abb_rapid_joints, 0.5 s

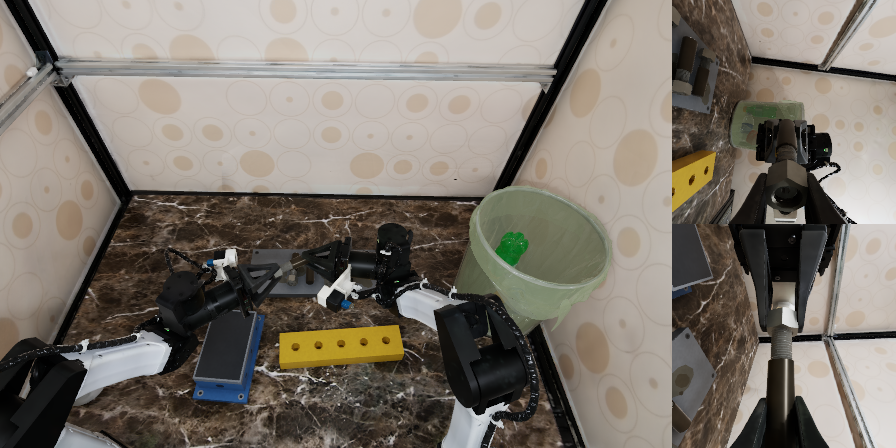R joints 19 105 57 39 -62 -93, 378 -20 206, 15 99 -6, 9 5 99, 20. L joints -25 87 32 53 29 -95, 340 50 206, 58 -82 -3, 10 3 99, 26. Camera -99 -63 881, 65 -2 -76, 1 -100 3
T_ROB_R: MoveAbsJ [18.6,105.2,57.4,39.3,-62.5,-93.2], vmax, fine, tool0;
T_ROB_R: g_MoveTo 19.9;
T_ROB_L: MoveAbsJ [-25.1,87.3,32.2,52.7,29.0,-94.8], vmax, fine, tool0;
T_ROB_L: g_MoveTo 26.0;

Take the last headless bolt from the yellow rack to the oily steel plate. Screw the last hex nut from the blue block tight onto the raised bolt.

T_ROB_R: MoveAbsJ [19.0,102.3,59.6,26.9,-61.9,-95.1], vmax, fine, tool0;
T_ROB_R: g_MoveTo 8.0;
T_ROB_L: MoveAbsJ [-25.9,90.5,31.6,59.8,29.4,-67.9], vmax, fine, tool0;
T_ROB_L: g_MoveTo 15.5;
